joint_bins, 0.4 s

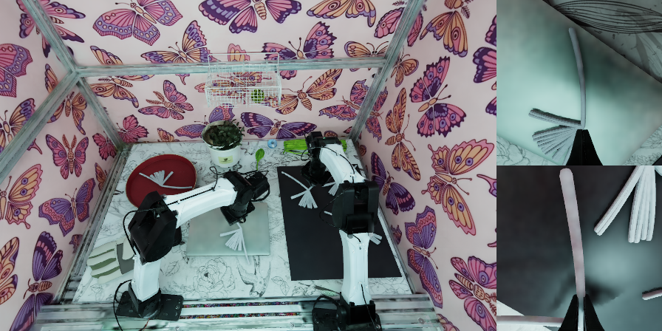R joints 10 136 122 -74 5 49, 468 -235 61, 5 -6 -100, -63 -78 1, 4. L joints -45 114 91 -66 -12 -82, 295 60 80, 16 13 -98, 61 -80 -1, 0. Camera -102 -29 881, 62 6 -78, 8 -100 -2

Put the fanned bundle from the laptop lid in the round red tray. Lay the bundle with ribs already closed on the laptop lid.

128 128 126 129 128 128 0 127 129 129 127 129 127 0
